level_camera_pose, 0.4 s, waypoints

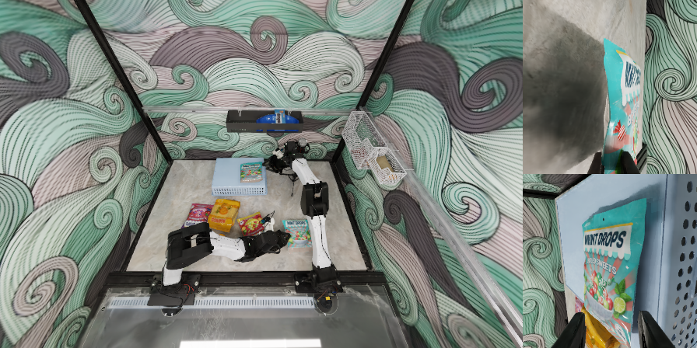R 36 749 684, -78 56 29, 58 81 0, 38. L 132 815 300, 77 45 46, 48 -87 5, 9. Camera 894, 1 77 64, 100 -1 0
R509687421422556529558581500038 L533704325577545546548413505009

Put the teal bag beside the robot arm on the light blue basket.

R509687421422556528558581500038 L505691355584532543536407499000
